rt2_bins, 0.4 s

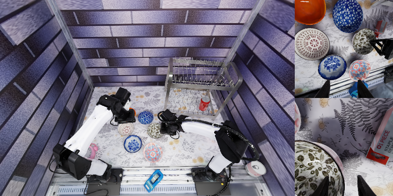R 253 -57 57, 23 25 -94, -10 -96 -28, 43. L 241 153 229, 15 -30 -94, -9 -95 29, 42. Camera -130 56 884, 64 0 -77, -1 -100 -1

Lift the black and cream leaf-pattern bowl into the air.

0 128 129 128 129 128 128 255 128 128 128 128 128 128 142
